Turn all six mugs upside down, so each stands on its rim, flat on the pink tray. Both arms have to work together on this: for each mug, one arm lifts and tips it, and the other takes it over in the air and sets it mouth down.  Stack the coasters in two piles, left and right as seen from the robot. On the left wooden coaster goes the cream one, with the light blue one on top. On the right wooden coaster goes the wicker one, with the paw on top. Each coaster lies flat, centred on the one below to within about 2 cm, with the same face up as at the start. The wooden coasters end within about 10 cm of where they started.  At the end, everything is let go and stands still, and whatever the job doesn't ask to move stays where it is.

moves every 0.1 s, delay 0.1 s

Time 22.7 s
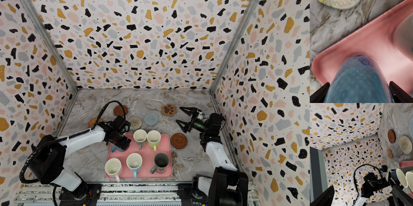C549 R535657366419505559488597477091 L453709347512597520587499450091

L497508495
L497506495
L498481497
L499457498
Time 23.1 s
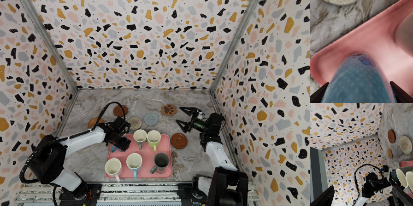C549 R535657366419505559488597477091 L452711346512598519587499450091

L500436499
L500422500
L506426494500500500460
L512435488499501502460
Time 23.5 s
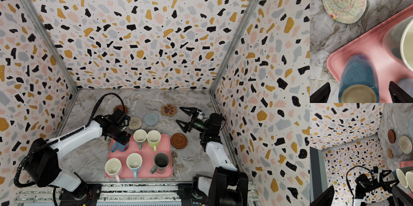C549 R535657366419505559488597477091 L455693349514597522586499450082

L522456485498502502460
L529474487498501502480
L530489490498499503489
L533495494499498502500
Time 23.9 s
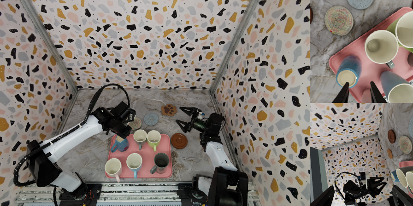C549 R535657366419505559488597477091 L465678347516596524583500444033

L536493497502498500500
L537492500503497499500
L539494502504497498500
L541497503504498497500
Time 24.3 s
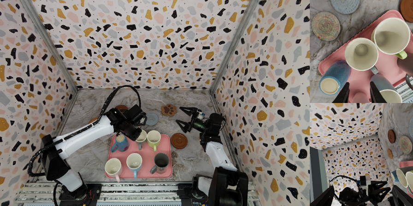C549 R535657366419505559488597477091 L477678344516596524581501442032

L541499503504498497500
L543500505505498496500
L545501506506498495500
L542502506505498494500
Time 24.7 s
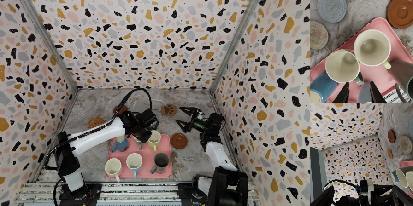C549 R535657366419505559488597477091 L490681343517595525580502440032

L531499507505497495500
L526498507504497495500
L523497508504497495500
L523498507504498495500
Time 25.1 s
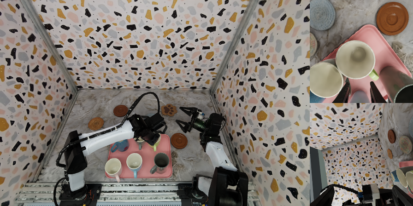C549 R535657366419505559488597477091 L500684342520594527579501439032

L521499506503498496500
L519498505503498496500
L517496505503498496500
L515495505503498496500
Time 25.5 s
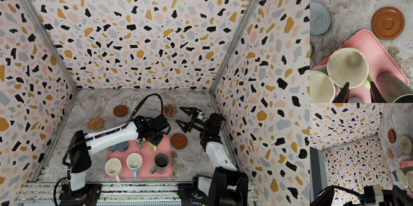C549 R535657366419505559488597477091 L505686343521594528579501438032

L514496505503498496500
L514496506503498496500
L514496506503498497500
L511495506502498497500
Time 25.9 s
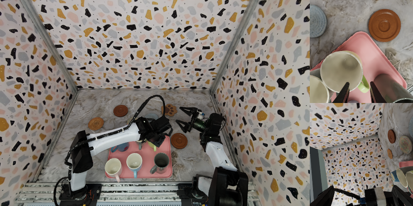C549 R535657366419505559488597477091 L508687342523593529578500438032

L509494505502497497500
L506493505502497497500
L506493505502498497500
L505493505502498498500
